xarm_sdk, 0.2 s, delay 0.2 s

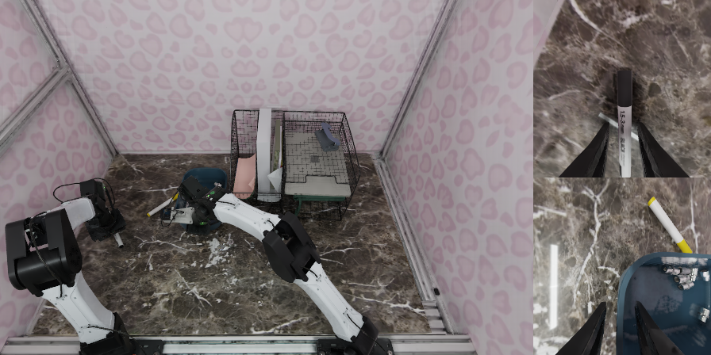R 363 169 54, 20 44 -87, 97 0 23, 34. L 362 447 15, 23 16 -96, 59 -81 0, 38. Camera -127 -62 879, 65 -1 -76, -1 -100 1
right.set_servo_cartesian([363.1, 169.2, 54.2, 165.3, -25.4, 96.6])
right.set_gripper_position(327)
left.set_servo_cartesian([361.9, 446.7, 14.9, 179.8, -16.5, 36.0])
left.set_gripper_position(364)

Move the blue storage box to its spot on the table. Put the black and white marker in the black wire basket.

right.set_servo_cartesian([361.9, 167.8, 52.5, 165.7, -24.9, 96.3])
right.set_gripper_position(0)
left.set_servo_cartesian([359.6, 445.7, 15.2, 180.0, -15.7, 35.5])
left.set_gripper_position(0)
